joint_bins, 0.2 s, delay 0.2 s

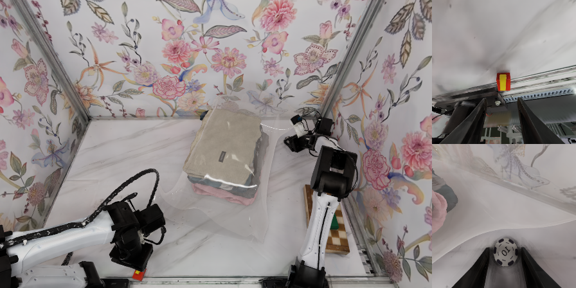R joints -18 146 110 -15 -34 -36, 602 -404 13, 67 37 -65, 48 -88 0, 53. L joints -53 72 41 -69 7 -36, 64 180 67, -20 7 -98, -28 -96 -1, 51. Camera -133 -67 876, 64 0 -77, 0 -100 -1

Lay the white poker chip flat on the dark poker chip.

128 128 129 127 128 128 141 128 128 128 128 128 128 132
